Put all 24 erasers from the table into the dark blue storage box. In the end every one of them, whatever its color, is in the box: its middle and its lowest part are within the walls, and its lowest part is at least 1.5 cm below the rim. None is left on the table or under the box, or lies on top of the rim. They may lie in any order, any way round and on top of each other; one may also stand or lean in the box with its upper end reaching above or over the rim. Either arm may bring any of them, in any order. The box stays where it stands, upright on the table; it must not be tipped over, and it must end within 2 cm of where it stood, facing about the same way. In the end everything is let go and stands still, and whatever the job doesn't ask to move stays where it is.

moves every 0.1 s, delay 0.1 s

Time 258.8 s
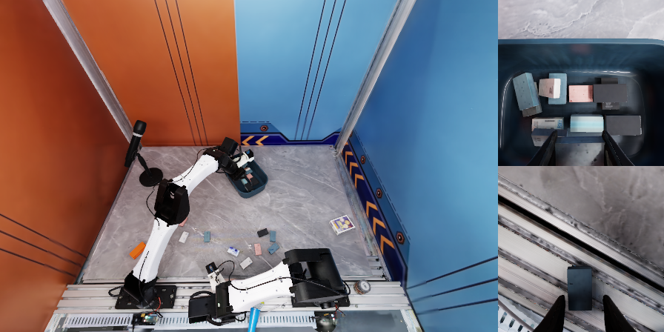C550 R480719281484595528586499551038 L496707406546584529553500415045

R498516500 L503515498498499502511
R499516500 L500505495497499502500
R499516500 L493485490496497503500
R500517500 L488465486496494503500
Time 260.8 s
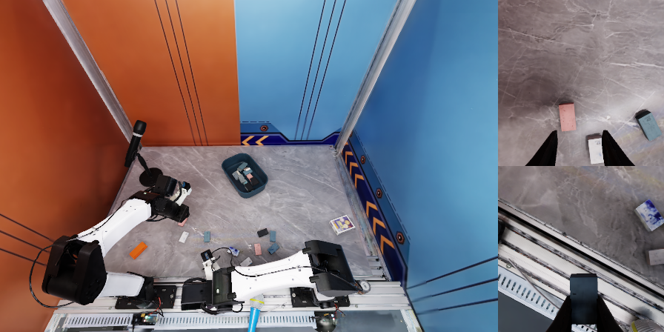C550 R477698288481593530587502549023 L434704350516594531592497462044

R526467565500495493490 L492523501500495503500
R525480570499493495490 L495515504500496502500
R521490571499491497490 L496513501499497502500
R517494571499490499490 L495513499497497503500
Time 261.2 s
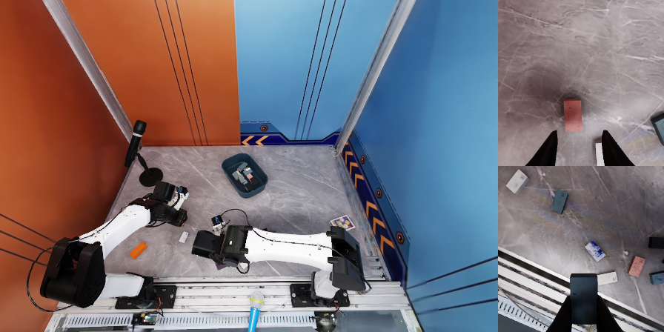C550 R488687315488594531590497544023 L432708350515593535594498465044

R512497571499488500490 L495514496496498503500
R507497573500488502490 L495514495496498503500
R503497577500488503490 L495512495496498503500
R500499579501488504490 L497508497497498502500
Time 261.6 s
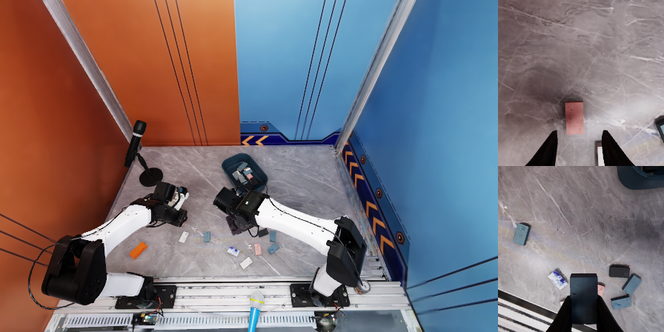C550 R497686336489595530589496545023 L432710350513593533594499466044

R501501580501488504490 L498503499
R502501581501488504490
R502504582501489504490
R502508582501489504490
